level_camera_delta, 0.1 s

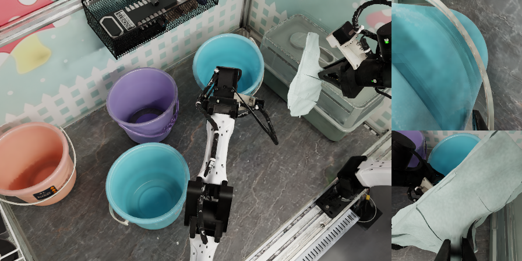R 309 583 513, -57 62 54, 68 -1 73, 9. L 93 814 622, 12 70 71, -13 72 -68, 25. Camera 962, 0 86 52, 100 0 0

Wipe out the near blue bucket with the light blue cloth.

R500500500500500500491 L504487518511499497499
